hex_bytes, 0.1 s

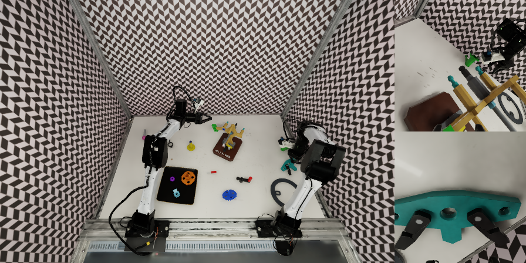R 541 819 449, 15 97 -16, 81 -3 58, 37. L 58 693 659, 99 15 7, 15 -62 -77, 24. Camera 881, -1 78 63, 100 2 0

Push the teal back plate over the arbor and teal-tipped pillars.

7FD7FE8038037F77FF972800800800800800800B9E
